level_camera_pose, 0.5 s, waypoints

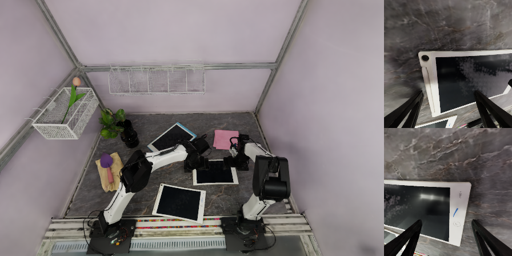R 230 852 397, -21 98 2, 98 21 3, 90. L 40 850 390, 25 97 1, 97 -25 2, 90. Camera 874, 0 77 64, 100 0 0
R557713349479598502598521503090 L510712347525597501597475502090

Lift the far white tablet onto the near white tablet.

R551713346477597498597523502090 L515713346524597499597476503090
